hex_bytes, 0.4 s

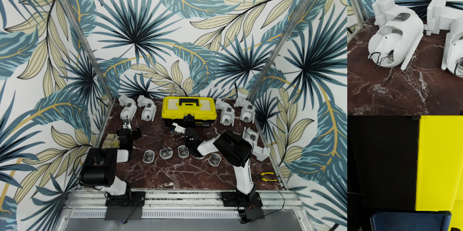R 102 756 560, 3 8 100, 1 -100 8, 74. L -282 788 514, -18 36 91, 98 3 18, 90. Camera 884, 0 79 62, 100 0 0

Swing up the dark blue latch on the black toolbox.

7F77FB8047F3803809557800800800800800800000
